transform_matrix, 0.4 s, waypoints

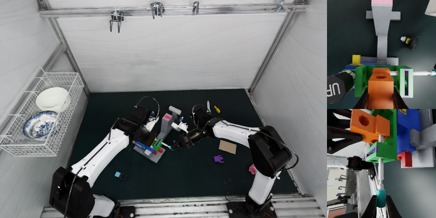R 254 19 130, -29 87 -41, 42 -27 -87, 12. L 294 137 166, 38 -25 -89, -55 -83 0, 30. Camera -129 82 875, 64 -2 -77, -4 -100 -1
right matrix: 0.858 0.424 -0.289 0.254 0.423 -0.265 0.866 0.019 0.291 -0.866 -0.407 0.130; gripper: 0.012
left matrix: 0.739 -0.555 0.382 0.294 -0.493 -0.832 -0.254 0.137 0.459 0.000 -0.888 0.166; gripper: 0.030

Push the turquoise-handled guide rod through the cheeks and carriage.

right matrix: 0.857 0.443 -0.263 0.275 0.406 -0.266 0.875 0.047 0.317 -0.856 -0.407 0.133; gripper: 0.000
left matrix: 0.739 -0.555 0.382 0.293 -0.493 -0.832 -0.254 0.137 0.459 0.000 -0.888 0.166; gripper: 0.017
